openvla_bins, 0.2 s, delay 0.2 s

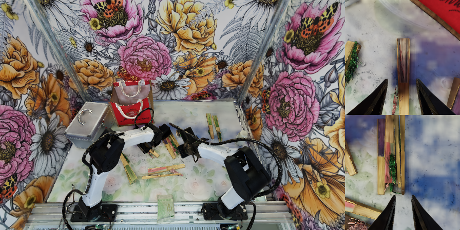R 64 199 913, -22 26 94, 88 -36 31, 32. L -168 179 956, -44 28 86, 63 -58 51, 57. Camera 878, 0 -65 -76

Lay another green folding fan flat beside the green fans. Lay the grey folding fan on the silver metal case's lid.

128 130 131 128 128 128 90 128 130 131 128 128 128 158
